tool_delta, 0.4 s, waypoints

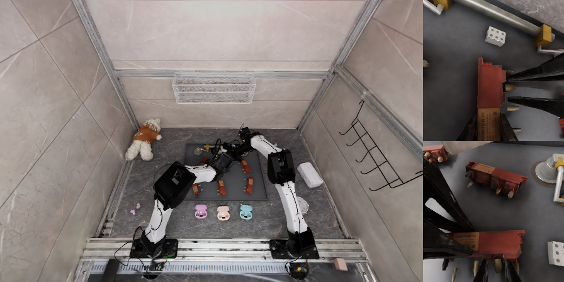R 92 863 584, -76 64 -13, -15 1 99, 18. L 64 867 539, 14 73 67, 93 -33 16, 23. Camera 902, 1 77 64, 100 -1 0

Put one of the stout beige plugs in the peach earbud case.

R498501500500500501499 L500500500500500500495
